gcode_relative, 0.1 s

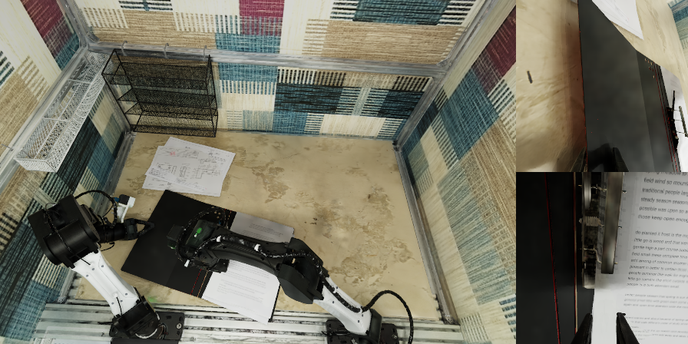R 172 129 52, 10 -5 -99, -18 -98 3, 19. L 296 375 24, 45 -75 -49, -25 -63 73, 18. Camera -110 11 967, 57 0 -82, 4 -100 3

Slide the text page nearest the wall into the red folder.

T1 G91 G1 X6.2 Y-1.7 Z0.7 A1.3 B0.0 C3.8 S18.0
T2 G91 G1 X0.0 Y0.0 Z0.0 A0.0 B0.0 C0.0 S13.8
